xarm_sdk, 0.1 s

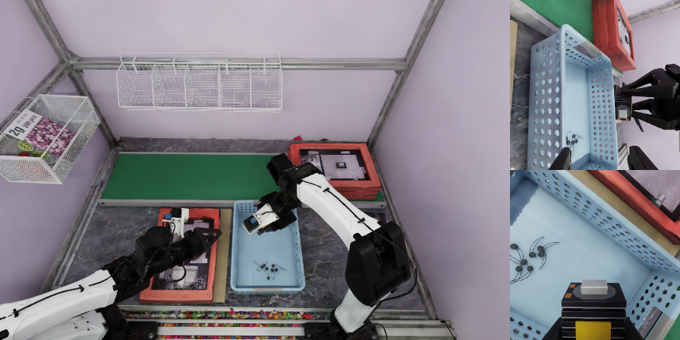R 271 -96 149, -5 39 -92, 80 57 20, 36. L 223 52 163, 58 -73 -36, -4 -47 88, 45. Camera -108 -61 873, 63 0 -78, 0 -100 1
right.set_servo_cartesian([271.4, -96.4, 149.2, 168.0, -20.1, 129.5])
right.set_gripper_position(324)
left.set_servo_cartesian([222.8, 52.0, 162.6, 112.3, -17.4, 31.2])
left.set_gripper_position(404)

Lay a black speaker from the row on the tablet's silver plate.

right.set_servo_cartesian([268.4, -90.4, 170.9, 164.6, -20.2, 133.7])
right.set_gripper_position(229)
left.set_servo_cartesian([228.5, -9.9, 189.5, 93.7, -14.0, 41.7])
left.set_gripper_position(411)
